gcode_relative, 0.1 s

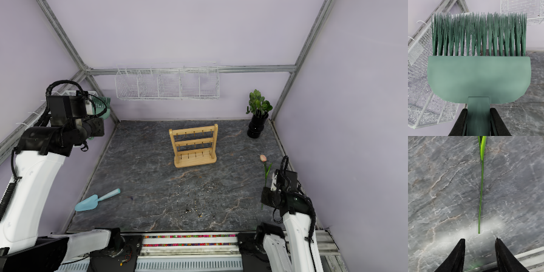R 156 -351 108, 36 -12 -92, -34 -94 -1, 40. L 353 361 386, 73 42 -53, 28 -90 -33, 22. Camera -51 -60 791, 64 -1 -77, -2 -100 0

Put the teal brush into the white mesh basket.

T1 G91 G1 X0.0 Y0.0 Z0.0 A0.0 B0.0 C0.0 S40.4
T2 G91 G1 X5.6 Y21.8 Z17.9 A0.0 B-1.4 C-0.2 S0.5
